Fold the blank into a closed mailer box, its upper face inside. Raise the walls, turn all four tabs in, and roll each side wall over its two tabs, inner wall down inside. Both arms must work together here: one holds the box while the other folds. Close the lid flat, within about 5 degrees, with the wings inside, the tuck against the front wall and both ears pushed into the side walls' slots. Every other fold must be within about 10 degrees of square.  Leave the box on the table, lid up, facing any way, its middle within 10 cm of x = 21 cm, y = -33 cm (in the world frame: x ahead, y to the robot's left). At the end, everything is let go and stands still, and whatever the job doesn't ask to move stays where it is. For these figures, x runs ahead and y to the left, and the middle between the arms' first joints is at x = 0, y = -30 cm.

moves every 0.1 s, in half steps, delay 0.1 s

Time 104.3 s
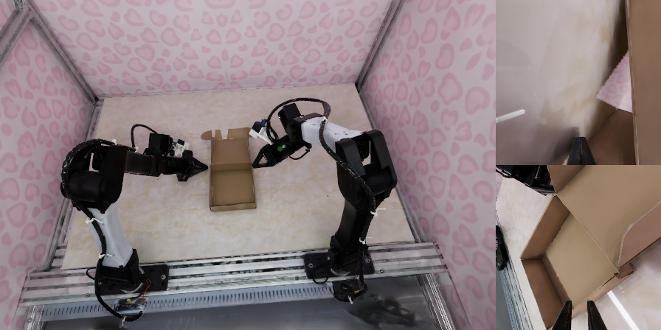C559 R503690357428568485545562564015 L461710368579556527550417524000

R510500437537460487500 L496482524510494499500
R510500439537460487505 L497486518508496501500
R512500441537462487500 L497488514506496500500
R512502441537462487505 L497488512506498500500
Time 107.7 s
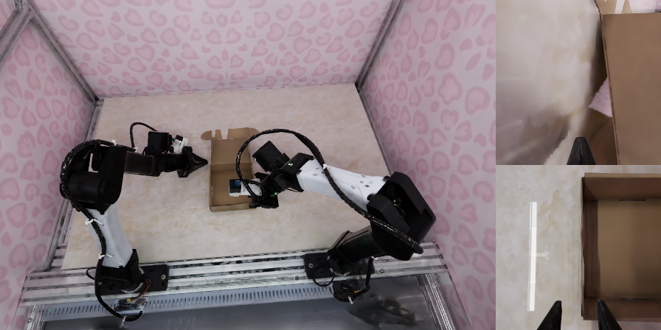C559 R500693327451587496492500600031 L461707372578554532549416522000

R466558500498502498488 L546500507
R476540500498504500475 L531502510
R482520505500504502481 L517506511
R490508505500504502495 L505510508498494500500
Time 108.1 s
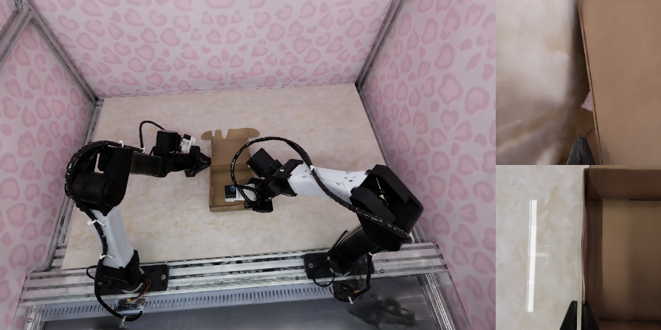C559 R497701326451587495490500600003 L468706371579553531550415520000

R492508503 L502512506
R492508501 L503508510498492500500
R494508500 L505504514498490500500
R494508500 L504502522498484500500
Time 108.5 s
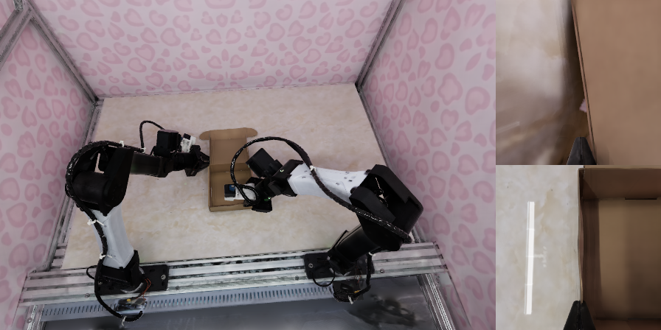C559 R496701327451587497492499600001 L468706372578554533549416521000

R496508498 L504500530500480500500
R496508498 L503490540500480500500
R496508496 L505480548502480498500
R498506494 L505462550504488498500
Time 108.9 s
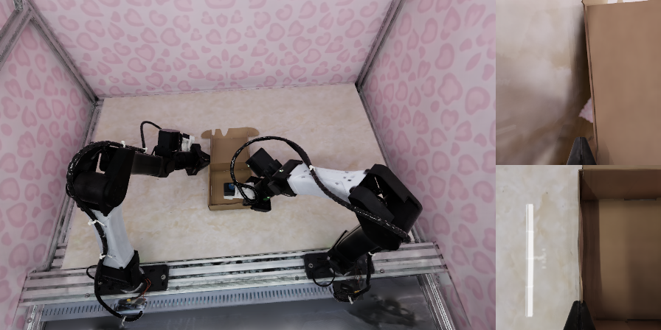C559 R496701327450587497494499600001 L468706374575555537549417526000

R501508492496496498500 L505452544502496498500
R503506488496494498500 L506436526502508498500
R505508484494492498500 L507420513504520496500
R505508482494490498500 L511416489506530494500
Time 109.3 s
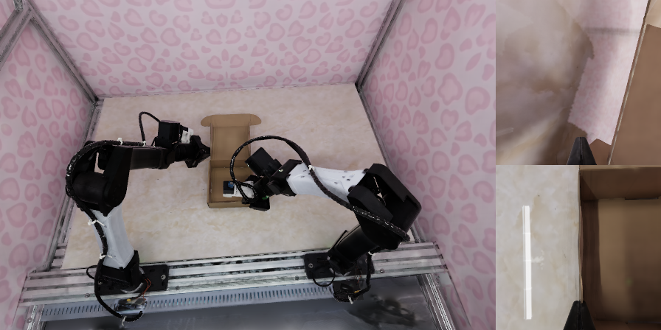C559 R495701329450586500497498600001 L468701380573557539549418529000

R505508482494490498500 L514422471505536492500
R505506482494492498500 L519440459503536492500
R505506482494492498500 L519458459499532492500
R505508482494492498500 L519468459499528492500
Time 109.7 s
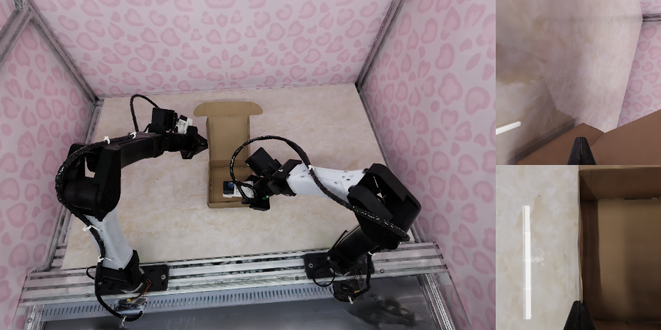C559 R495701329450586500496498600001 L467691380576556532553417520000

R505506482494492498500 L519472461499526492500
R505506482494494498500 L519472463499524492500
R505506482494494498500 L518472465499524492500
R505508482494494496500 L518472469499522490500
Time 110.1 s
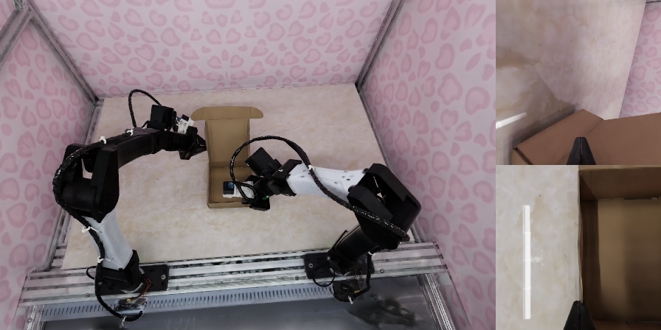C559 R495701329450586500495498600001 L467689376578557524555418516000

R505506484494494498500 L518472469501522490500
R505506484494494498500 L518472469501522490500
R505506484494496498500 L516474473501518490500
R505506484494496498500 L515478479499514490500
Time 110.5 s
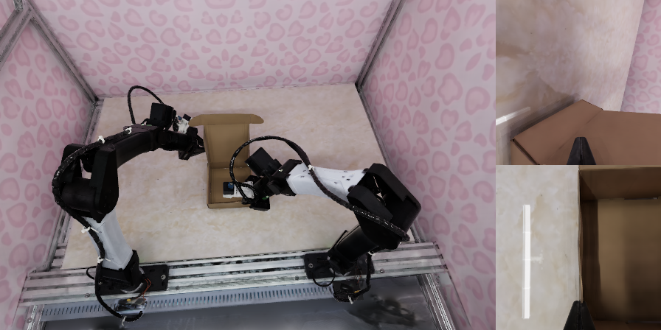C559 R495701329450586499494497600001 L468687374580558519556418513000

R505506484492498495500 L513484483499510490500
R505506486492498497500 L513486487499506492500
R505506486492498497500 L513488489499506492500
R507506486494500496500 L511490491499504492500
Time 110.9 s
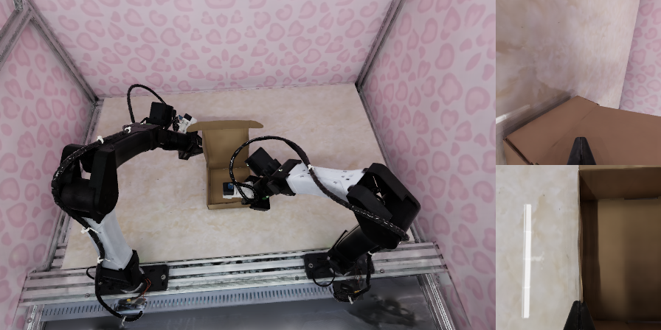C559 R495701328449586498493498600001 L468685372581556517555417510000

R507506488494500496500 L509494491496504494500
R507506488494502498500 L507498492
R505506490494502498500 L504500496
R505506490494502498500 L504502496
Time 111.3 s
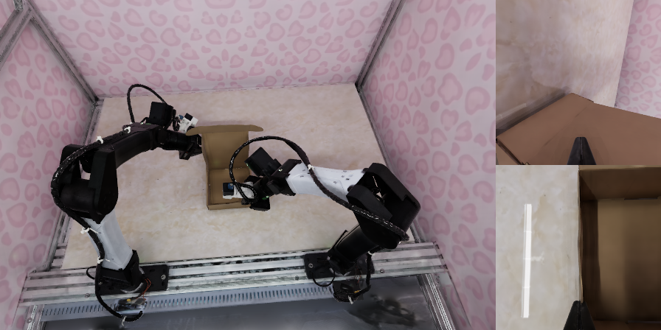C559 R495701328449586498492498600001 L469684371583553515553415509000

R505506490
R505506490
R505506490 L498504502
R505506490 L496504502
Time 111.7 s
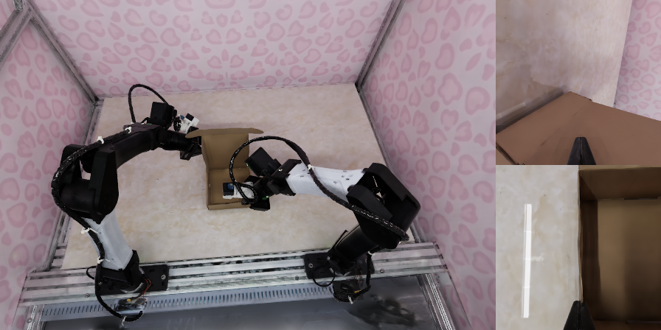C559 R495701328449586498492498600001 L470684371584553514552415509000

R505506490 L496504502
R505506490 L498504502
R505506490 L498502502
R505506490 L498504502
R505506490 L498502502
R502504496496500498520 L498502502
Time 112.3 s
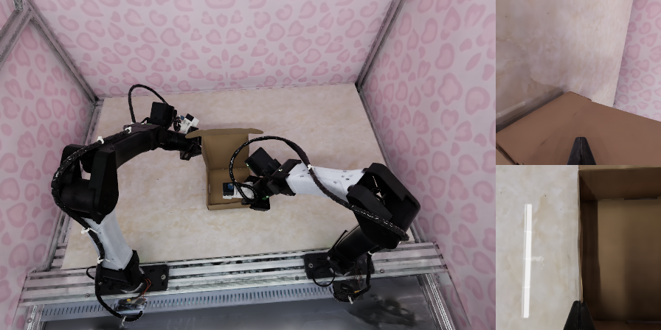C559 R495701328449586498492498600001 L470684371584553514552415510000

R500500500496500498520 L498502502
R510478507498502498518 L498502502
R514442527508506505505 L498502502
R528434532499516510496 L498502504
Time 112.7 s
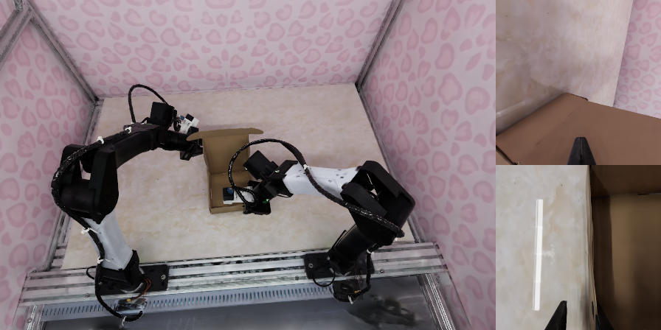C559 R496704323454588489490507599023 L470684371584553514552415510000

R536430535491526517500 L498502504
R538432537485534521493 L498502504
R538440529478536523500
R539446521477536520494
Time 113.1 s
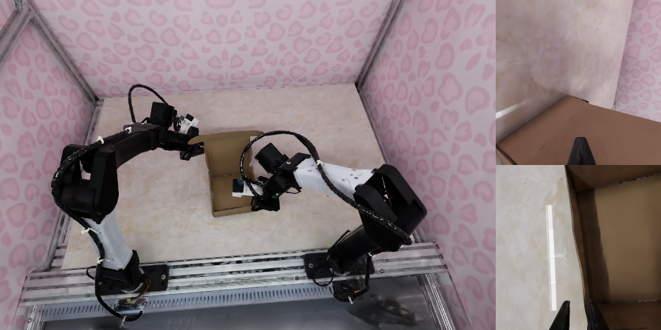C559 R503698324450585484500518598016 L470684371583553514552415510000

R541450517475536520495
R529458518473536520500
R512466523473536520500
R502474526473536520500
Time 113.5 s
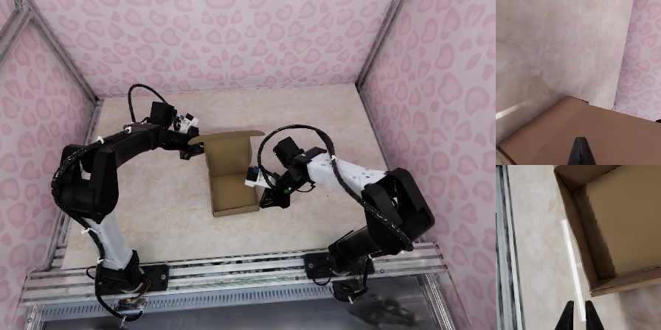C559 R509695324443579478513535593011 L470684371583553514553415510000

R498480528471538518500
R500486532471540518500
R500484536473540518500
R497484540475540518500
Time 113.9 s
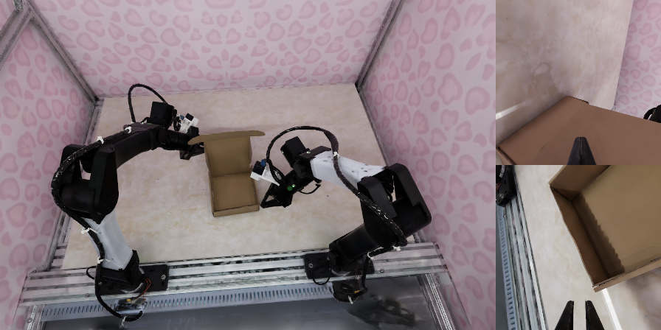C559 R510694324433569472526557578011 L470684371583553514553416510000

R497484542475540518500
R497484542475540518500
R497484544475540518500
R497484546475540518490
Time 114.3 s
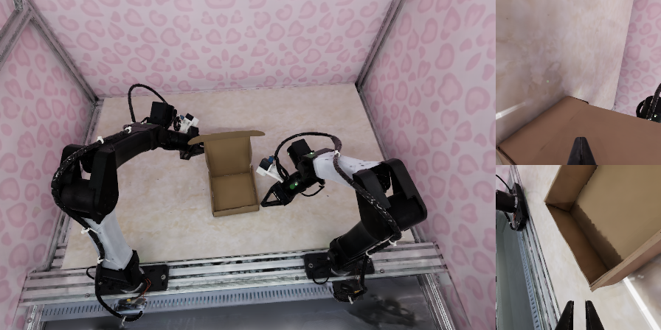C559 R510694325424559472535573558011 L470684371583553514553416510000

R499484546475540518490
R486486551477540516500
R474488558477540516500
R465488566477540516500
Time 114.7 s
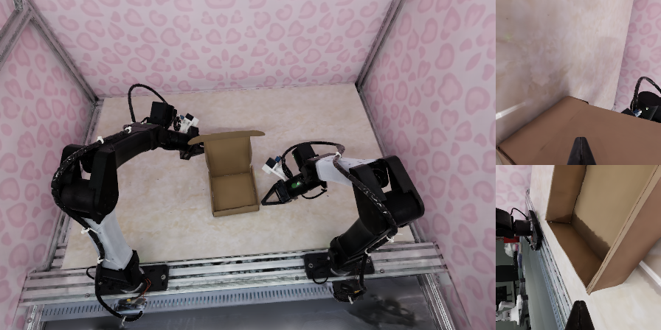C559 R509695327416549475539585534000 L470684371583553514553416510000

R461486571477540516500
R457484573479540519500
R455480575481542519500
R465488570493532514500
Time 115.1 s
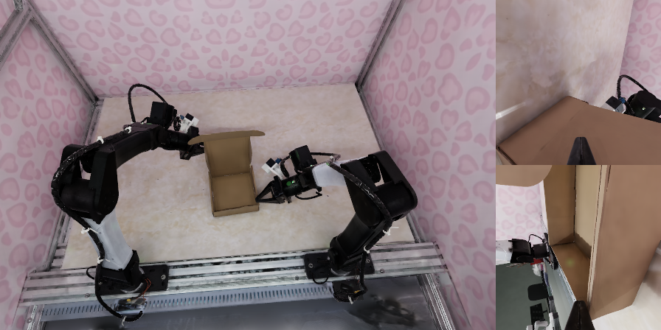C559 R504697331410539480538592507000 L470684371583553514553416510000

R475494564505524508500
R488504559516518503500
R496512552518516499500
R501514546520516495500 L498492476500514500500
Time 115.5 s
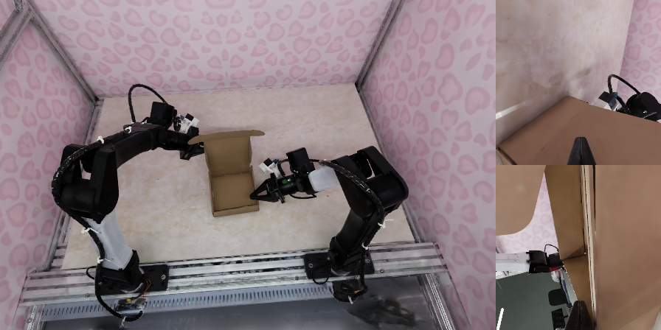C559 R500697333407531482532595497000 L470684371583554514553416510000

R503512544519516493500 L495484450500528500500
R505512544519518491500 L497484434500538500500
R505512542517518489500 L499488424498542498500
R505512542517518489500 L501498422496540496500
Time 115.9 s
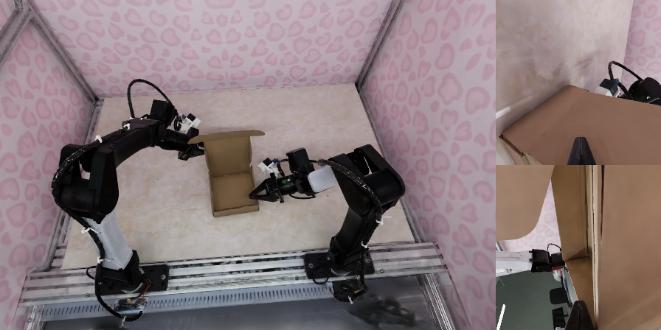C559 R499697334406528482529596498000 L470682367583555506555417502000

R505512542517516487500 L503502422494536496500
R505514540517516487500 L507502426492530493500
R505512538515514489500 L507498430494524494500
R504512534513514489500 L508496440494516494500
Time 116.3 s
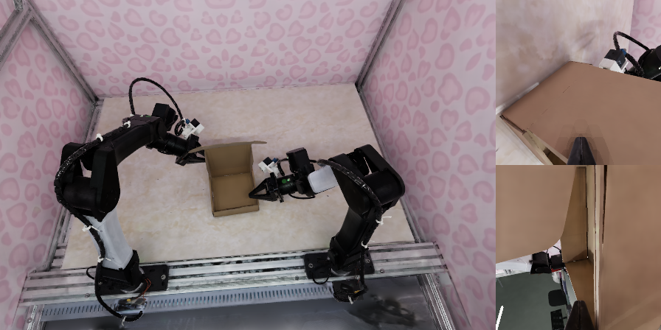C559 R499697335406528483529596500000 L469683359583556493556417492000

R504512528509512489500 L510496443494510494500
R504512522507510490500 L508494448492506493500
R505510518503508490500 L507486456494504494500
R511496513501508492500 L502466478498502494500
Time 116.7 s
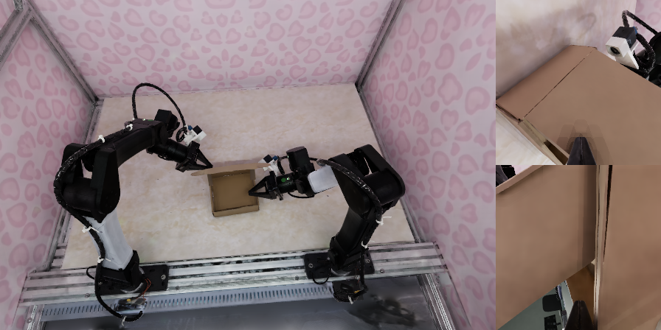C559 R499697337406530487530595503000 L469685353582556488555417492000

R515482509501506492500 L493452489498502494500
R543478509 L487442487498494500500
R566474507 L481436485500486506500
R568474499497494508500 L477444480499482510500
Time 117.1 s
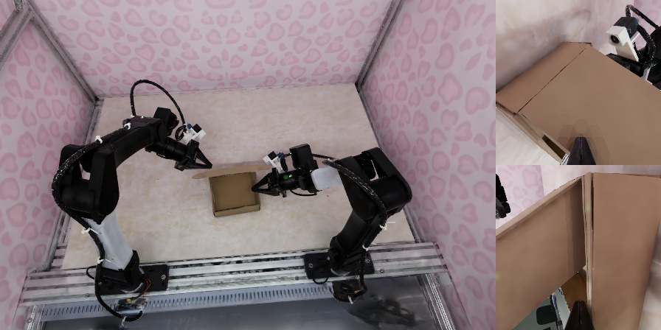C559 R504697342408538495538592502000 L469681353582556488555417491000

R565456486498488502500 L473452478497478516500
R556438480498484494500 L472466476493474520500
R553420484501482488500 L470476476489474521500
R527398482501484482500 L466472476490470523500
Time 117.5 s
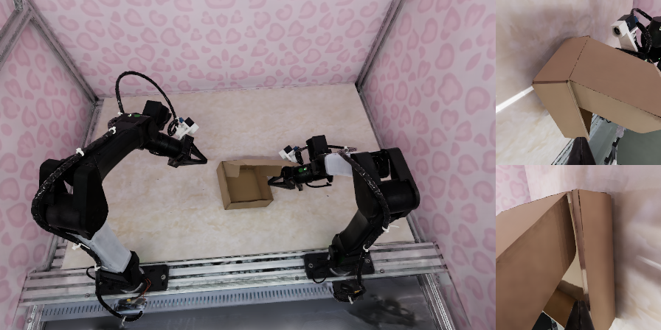C559 R516696347412548497548588501000 L466673352579561497561421493000

R506390472498486478500 L462466475492466526500
R490410467495488488500 L467474478493472520500
R482408469495490484500 L473482462490480523500
R482408473493492479500 L476494446488488529500
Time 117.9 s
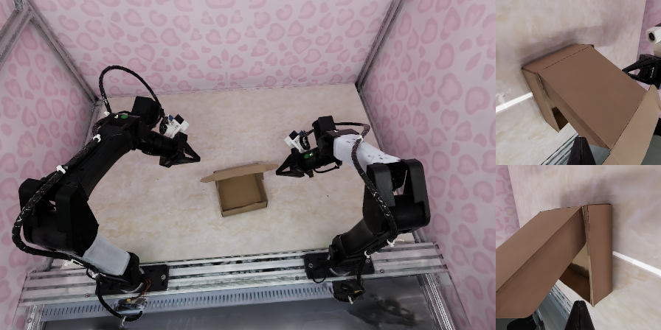C559 R521684348423564497564577506000 L462667350572569507569428501000

R477416478495494488500 L480498448488492525500
R479404483497496486500 L480490442492494528500
R481410479493498481500 L480486442494494530500
R479416479493498485500 L482486449494494526500
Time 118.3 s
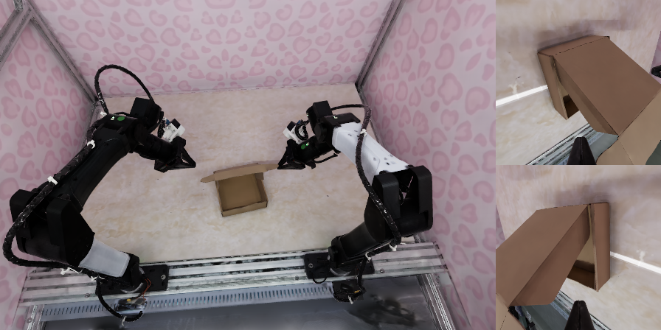C559 R521674349436577497576564508000 L460667344563578506578437506000

R466436466493498489500 L480482448496494528500
R461466451489498491500 L477482452496494526500
R454474445488498495500 L479482452496494526500
R459468461494498504500 L483486463497494520500
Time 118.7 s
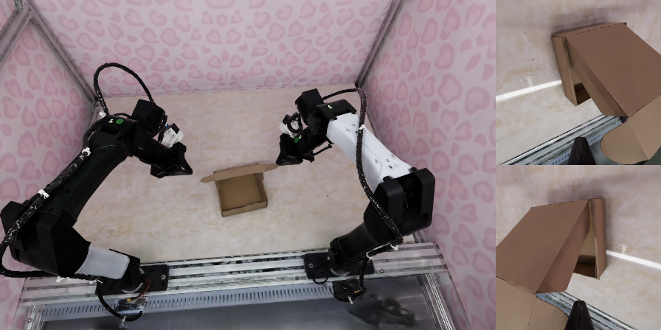C559 R519669347449586496585551508000 L458665337552585504585448507000

R462460471497500508500 L486490475499494512500
R462458473499500510500 L487494485499494508500
R458456471499498512500 L491494489500494504500
R456458469499496512500 L493492489
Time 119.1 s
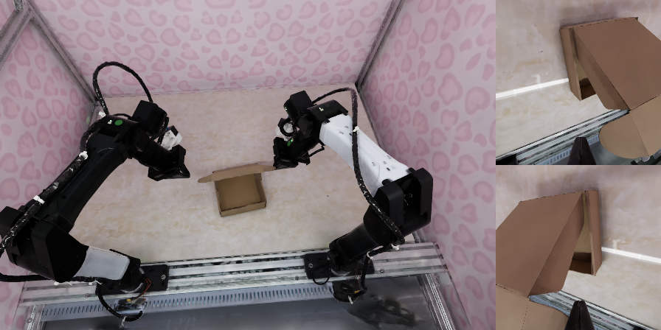C559 R517669344456590496590544507000 L457664335547588504588453508000

R458458469497496514500 L495492490
R458460469497496514500 L497492490
R460460471497496514500 L499496492
R464462473497496516500 L498502496
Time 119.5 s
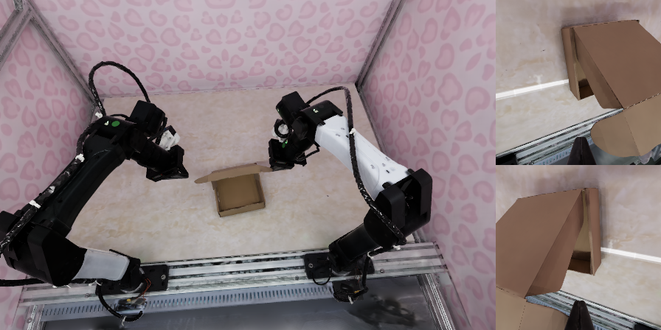C559 R515668343461592497592540507000 L456663334547588505588453509000

R465464478497496520500 L500504498
R469466478494496522500 L500504500
R469466478494494522500 L500504500
R467466478494494522500 L500504500
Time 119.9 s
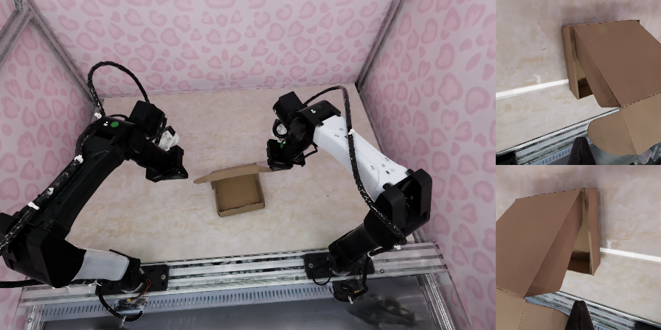C559 R515668342462593498592538506000 L456663334546588505588453510000

R467466478496494522500 L500504500
R467468478496494522500 L500504500
R471472480495494520500 L500504500
R477482486495496518500 L500504500
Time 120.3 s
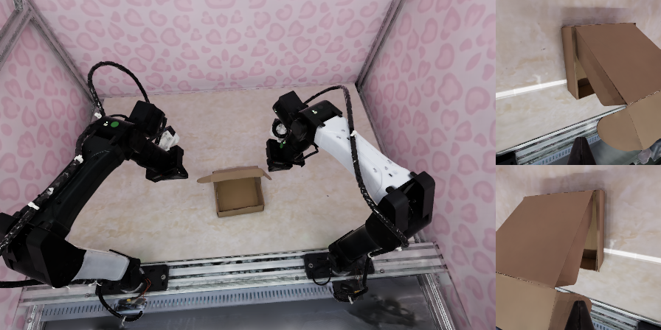C559 R513666341459591498591541508000 L456663334546588505588453510000

R483490491493496512500 L500504500
R491498491493498508500 L500504500
R494500496
hold
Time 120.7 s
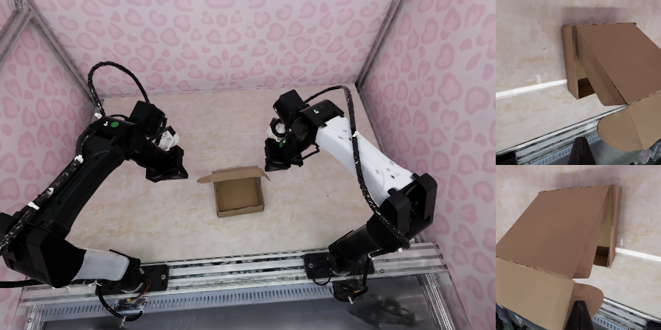C559 R511663340454589496588546508000 L456663334546588505588453510000

R500504500
R502504502
R502504502
R502504502
R502504502
R502504502
R502504502
R502504502
R502504502 L528492496500496500500
R502504500 L557484492500490500500
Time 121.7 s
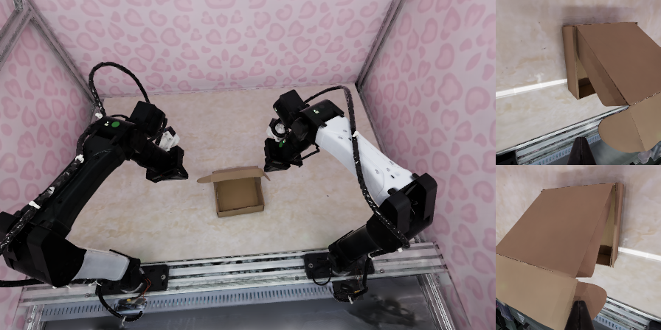C559 R510663339453588495588547508000 L456663333546589505588454510000

L571480491502486500500
L548488497504484498500
L520496505504484498500
L508504503506486498500
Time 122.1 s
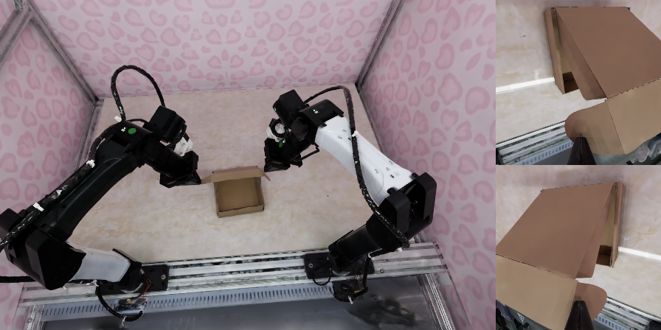C559 R510663340453588495588547508000 L466663329545589503588454511000

L507512492504490498500
R513510491500494498500 L511506493506492498500
R521518483500490500500 L514500497506494496500
R526524478500486500500 L514494503508494497500
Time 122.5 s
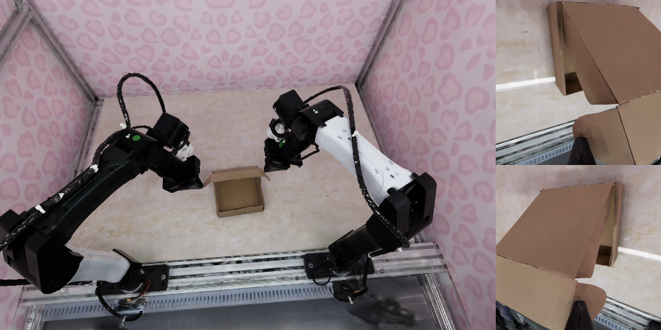C559 R511664339454588494588547508000 L467667328544590504588456514000

R524516478502486500500 L510494505508494497500
R507502480506488504500 L512492503508496497500
R495498482506492504500 L514492501506496496500
R491500483504494504500 L514492501506496496500
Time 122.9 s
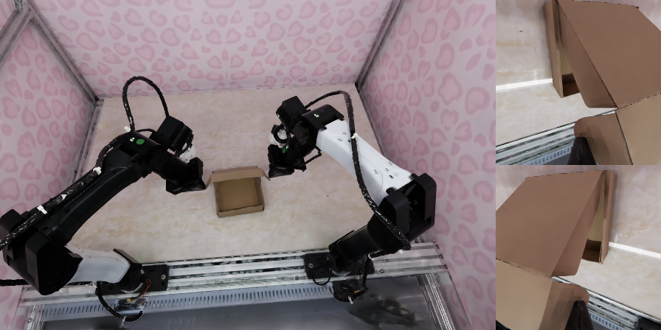C559 R514668337456589491589545511000 L468668328545589505588455515000

R487500489504496504500 L514492503506496496500
R483500489504496504500 L516494503506496498500
R483498491504498504500 L514492505506496498500
R485498491504498504500 L514492505504496498500
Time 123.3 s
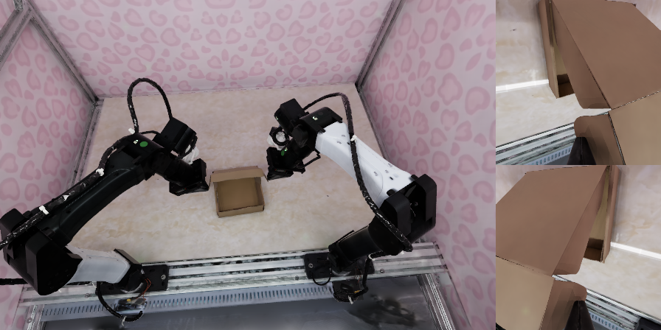C559 R513669336456589491588545513000 L470669327545589505588455514000

R488496493504500504500 L510492507504494498500
R490498493 L510494507504496498500
R492496495 L507494509
R494496496 L505494508
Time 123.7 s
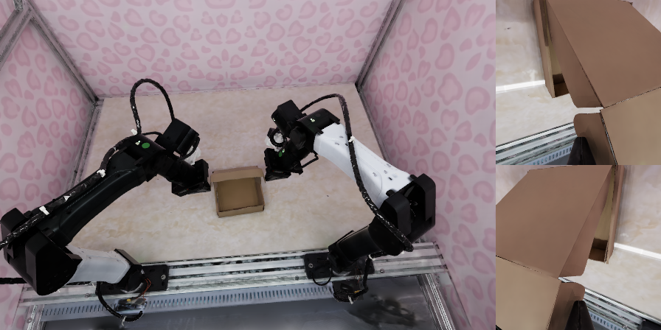C559 R511669335455589491588546513000 L472669327545589506588454514000

R494494496 L504494506
R496494496 L504494506
R496494496 L504494506
R498496496 L504494506
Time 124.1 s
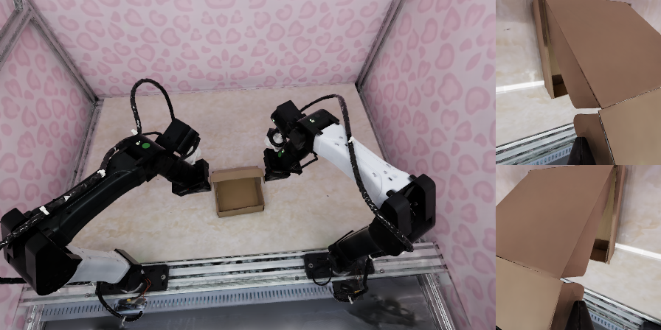C559 R511669335455589491588546513000 L472669327546589506588454514000

R498496498 L502494504
L502494504
L502494502
L502496502
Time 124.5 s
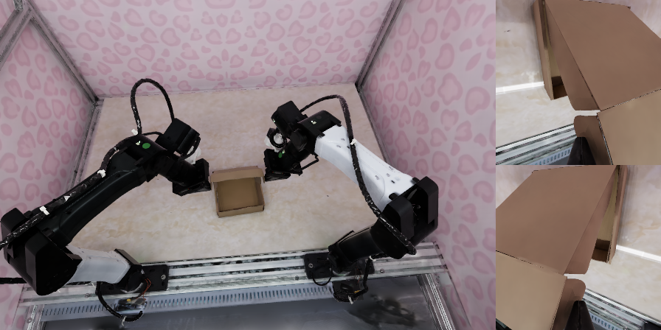C559 R511668335454589492587547514000 L472668327545589507588454515000

L502496502
L502496502
L500496502
L500496502
L500496502
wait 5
R498500500 L500500500
L502500498
R496500500 L504500500
hold
hold
hold
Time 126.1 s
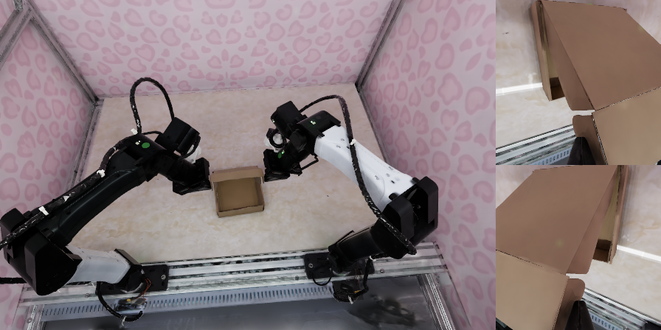C559 R510668334454589492587547514000 L473668328546588508587453514000

L502502498
L502502498
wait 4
R512504503 L488504499
R524506506 L474508496
R526530506500500504500 L474538496500498496500
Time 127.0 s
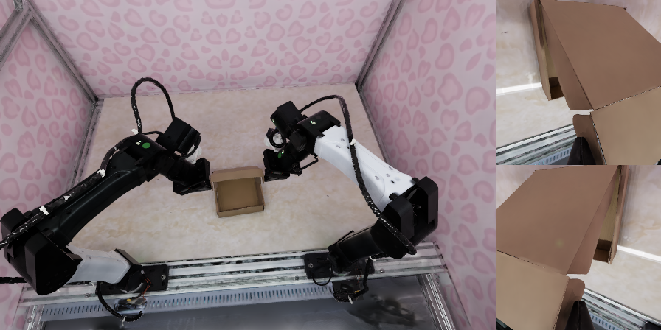C559 R510668334454588492587547514000 L473668328546589508587453514000

R522554504497498508500 L476568494501500492500
R512564501499496510500 L484580495501502490500
R504560506503496514500 L496578502503504484500
R497558514507496519500 L503574510507504480500
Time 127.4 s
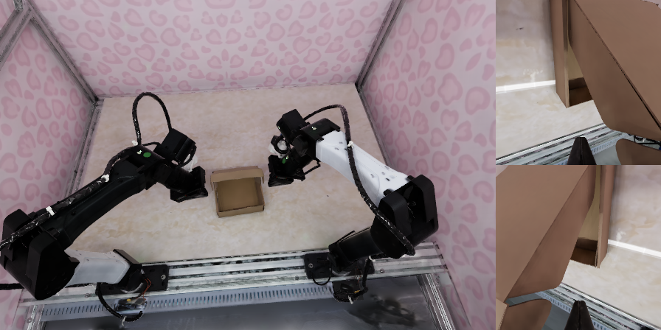C559 R514678334453588489587548511000 L468679326545589506587454517000

R499558514507496519500 L505570510509504481500
R497560516507496519500 L505572510509504481500
R495558518505496518500 L507570513509504481500
R495556516505496516500 L505568512507502482500
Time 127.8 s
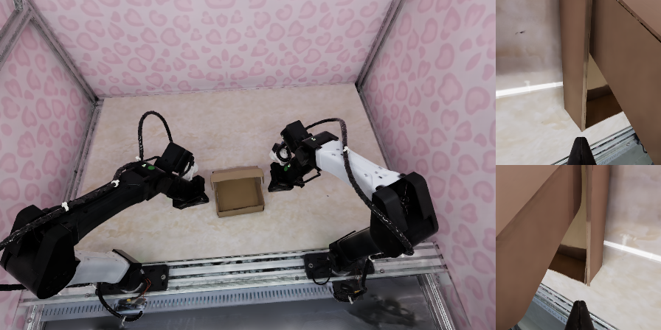C559 R514688334448585489584553511000 L468691327551586508584449516000

R497542514505496514500 L507550511507504484500
R493530510505496510500 L511536511507504486500
R491522509505498508500 L516530507507504488500
R492522503504498506500 L512530503505504490500
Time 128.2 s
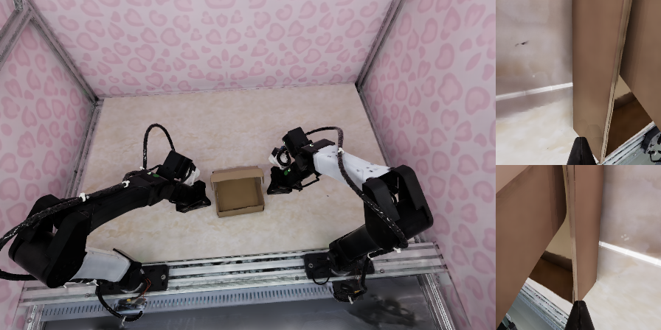C559 R514694336444582490581557512000 L468700328554583509582445515000

R494522500 L508530497500502494500
R496520500 L508524497
R496518498 L506522494
R496514496 L505522490
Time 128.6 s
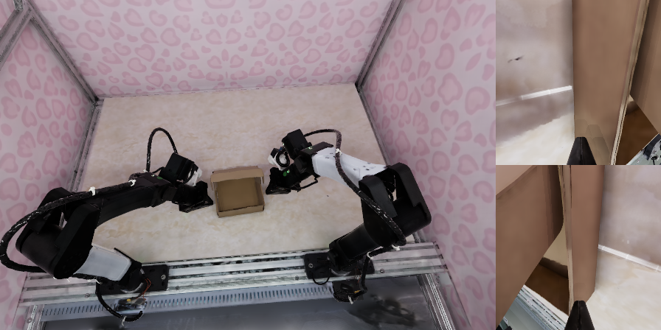C559 R513697337443581492580558513000 L470703330556582511581443514000

R494514494 L505524486
R493514491 L507524486
R495514492 L505520486
R499512492 L501514488
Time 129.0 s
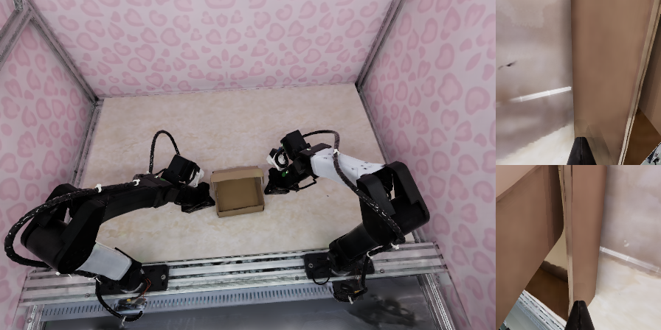C559 R512698337442581492580558514000 L471706330556582511581443513000

R501510492 L499510488
R503508492 L497510486
R503508490 L497512486
R503508490 L497512486
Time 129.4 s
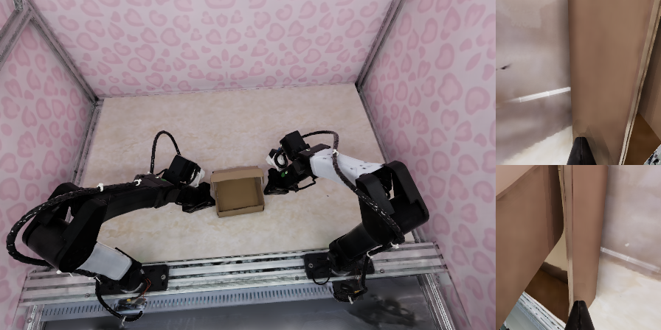C559 R512698337442581492580559514000 L471706331557582512580442513000

R503506492 L497510486
R500504496 L499506490
L500500494
hold
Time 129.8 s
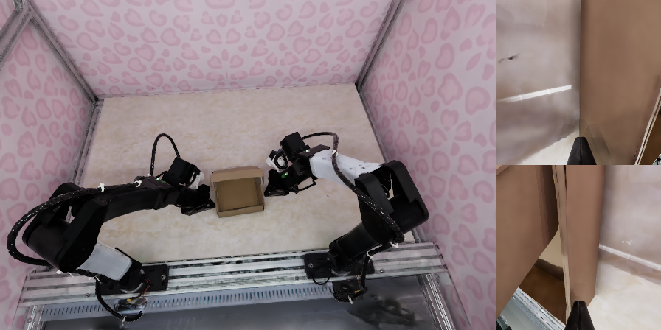C559 R512699336442581491580559513000 L471707329557582510581443514000

hold
hold
hold
R500500500 L502500500
